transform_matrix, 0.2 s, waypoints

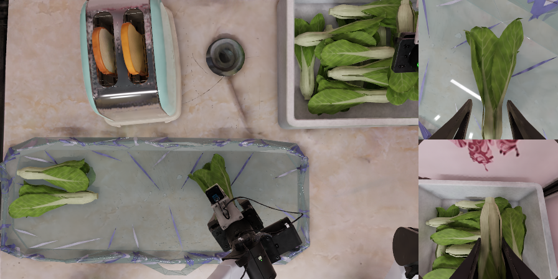R 599 -358 171, 60 2 -80, 4 -100 1, 32. L 238 -8 31, 37 22 -90, 53 -85 1, 61. Camera 366 10 953, 4 3 -100, 0 -100 -3
right matrix: 0.799 0.045 0.599 0.599 0.040 -0.999 0.021 -0.358 0.600 0.007 -0.800 0.171; gripper: 0.032
left matrix: 0.769 0.525 0.365 0.238 0.477 -0.851 0.219 -0.008 0.426 0.006 -0.905 0.031; gripper: 0.061

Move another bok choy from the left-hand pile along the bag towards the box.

right matrix: 0.846 0.002 0.534 0.606 0.003 -1.000 -0.001 -0.366 0.534 0.002 -0.846 0.123; gripper: 0.027
left matrix: 0.783 0.513 0.353 0.228 0.461 -0.858 0.225 0.001 0.419 -0.014 -0.908 0.062; gripper: 0.062
